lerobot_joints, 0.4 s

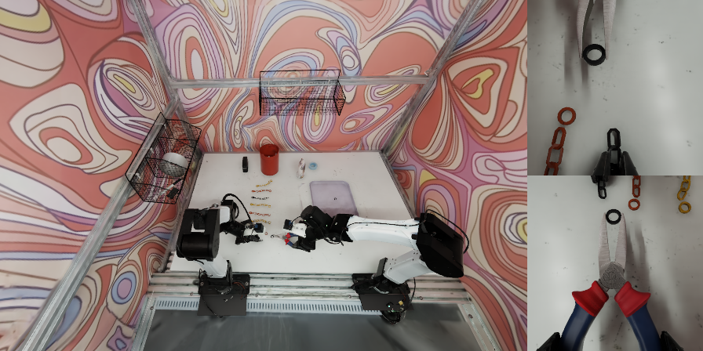R joints 58 86 45 -17 -12 -16, 157 13 63, 10 55 -83, 98 -21 -2, 67. L joints -2 91 34 -40 44 100, 180 179 14, -11 -69 -71, -99 16 0, 9. Camera -154 115 880, 63 3 -78, 0 -100 -4
{"right_j1.pos": 58.1, "right_j2.pos": 85.7, "right_j3.pos": 44.7, "right_j4.pos": -16.8, "right_j5.pos": -11.7, "right_j6.pos": -16.1, "right_grip.pos": 72, "left_j1.pos": -1.7, "left_j2.pos": 90.9, "left_j3.pos": 33.9, "left_j4.pos": -40.1, "left_j5.pos": 44.1, "left_j6.pos": 100.4, "left_grip.pos": 10}

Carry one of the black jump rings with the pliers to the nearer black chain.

{"right_j1.pos": 61.4, "right_j2.pos": 91.4, "right_j3.pos": 44.5, "right_j4.pos": -7.9, "right_j5.pos": -9.7, "right_j6.pos": -14.2, "right_grip.pos": 65, "left_j1.pos": -1.7, "left_j2.pos": 90.9, "left_j3.pos": 33.9, "left_j4.pos": -40.1, "left_j5.pos": 44.1, "left_j6.pos": 100.4, "left_grip.pos": 6}
